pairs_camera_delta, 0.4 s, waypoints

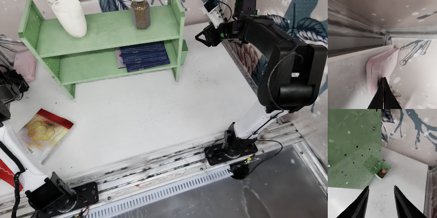R 155 -302 735, -62 -22 76, 68 -64 37, 50. L -681 -153 860, -36 -46 81, -20 -81 -55, 3. Camera 714, 0 -49 -87

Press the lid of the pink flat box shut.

R: position x=+0 y=+0 z=+0 grip=-1 | L: position x=+16 y=+28 z=-32 rotation rx=-1.8 ry=+1.1 rz=-0.2 grip=+1
